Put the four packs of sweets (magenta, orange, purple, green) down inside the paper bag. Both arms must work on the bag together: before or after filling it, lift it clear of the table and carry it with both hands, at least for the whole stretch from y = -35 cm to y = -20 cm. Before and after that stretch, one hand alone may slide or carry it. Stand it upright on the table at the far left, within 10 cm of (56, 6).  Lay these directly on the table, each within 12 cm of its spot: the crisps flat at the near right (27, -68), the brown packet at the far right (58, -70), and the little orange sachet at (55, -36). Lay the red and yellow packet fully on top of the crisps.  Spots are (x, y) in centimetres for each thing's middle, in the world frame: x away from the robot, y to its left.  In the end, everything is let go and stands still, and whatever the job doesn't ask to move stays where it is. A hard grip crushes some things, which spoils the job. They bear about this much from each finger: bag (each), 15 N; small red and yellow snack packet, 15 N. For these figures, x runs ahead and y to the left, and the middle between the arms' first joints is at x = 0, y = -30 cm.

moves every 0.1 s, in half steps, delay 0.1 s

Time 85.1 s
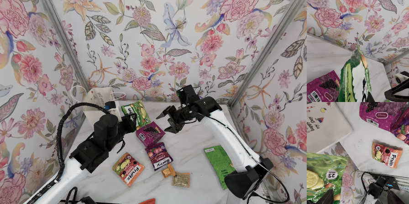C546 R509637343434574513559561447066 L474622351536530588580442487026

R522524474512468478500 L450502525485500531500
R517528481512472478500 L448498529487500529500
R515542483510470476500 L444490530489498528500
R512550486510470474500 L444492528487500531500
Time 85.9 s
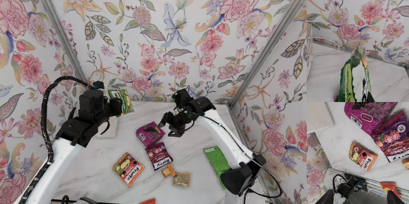C546 R511648340447585504581552473066 L457612363522542588592460496026

R507568484505468471500 L436498528485500529500
R505570485505466471500 L436500528485502529500
R506562487505470473500 L439504525485502527500
R506568489505468473500 L435506526485502527500
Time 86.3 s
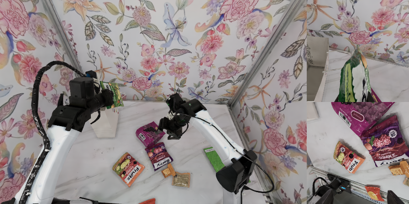C546 R510657339457590499589543488066 L446607369514546588596471500026

R506570489505466471500 L435508526483502527500
R505560493506470475500 L443510522484502523500
R503566493507468472500 L439516525484502525500
R505570491509464470500 L435522524482502526500
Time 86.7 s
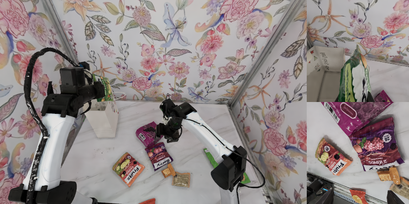C546 R509667338468595495595532502066 L437603375508550587598481502026

R505556495508470474500 L447522520483502521500
R505558495508468474500 L447528520483502521500
R506556497508470474500 L454534514481502520500
R508550497508472476500 L458530514485502517500
